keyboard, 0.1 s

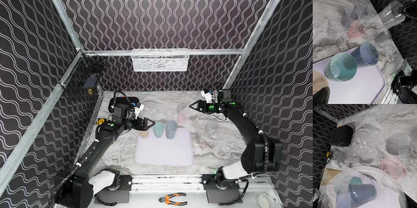R 238 653 505, -70 56 45, 70 67 27, 84. L -52 646 392, 80 49 36, 60 -63 -49, 93. Camera 881, -1 77 63, 100 1 0

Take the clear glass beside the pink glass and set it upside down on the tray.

R> a8 r6 k1 e1 j3 x4 L> d2 r5 w3 k1 q1 l3
